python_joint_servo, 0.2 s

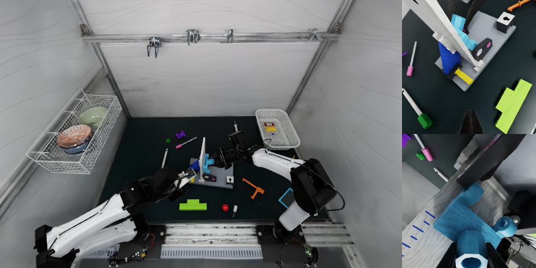R joints 31 95 58 -14 -41 98, 296 -8 137, 10 81 -58, -76 -31 -57, 28. L joints -55 44 42 -44 -10 13, 165 122 184, 54 -45 -71, -81 -52 -28, 0. Camera -134 37 862, 65 1 -76, 0 -100 -1
right.servo_j([0.533, 1.656, 1.018, -0.236, -0.708, 1.717])
right.gripper.move(0.028)
left.servo_j([-0.959, 0.773, 0.731, -0.771, -0.171, 0.234])
left.gripper.move(0.000)

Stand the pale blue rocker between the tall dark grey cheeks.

right.servo_j([0.533, 1.666, 1.006, -0.210, -0.713, 1.709])
right.gripper.move(0.000)
